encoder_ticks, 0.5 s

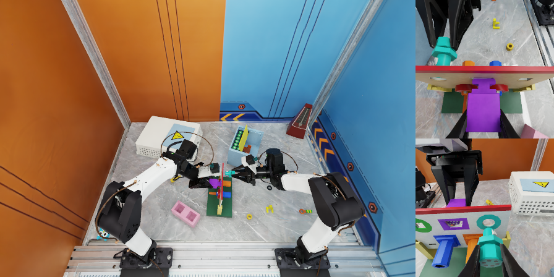R joints 16 99 42 25 -66 -28, 307 -56 141, 8 97 -21, 100 -8 -2, 26. L joints -27 92 66 -44 41 60, 258 54 144, -6 -70 -71, -100 7 1, 34. Camera -127 61 900, 64 0 -77, 0 -100 0
2228,3176,2528,2327,1293,1726,26,1742,3098,2798,1543,2512,2733,34

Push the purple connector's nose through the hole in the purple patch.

2228,3176,2528,2327,1293,1726,0,1734,3100,2792,1573,2506,2720,0
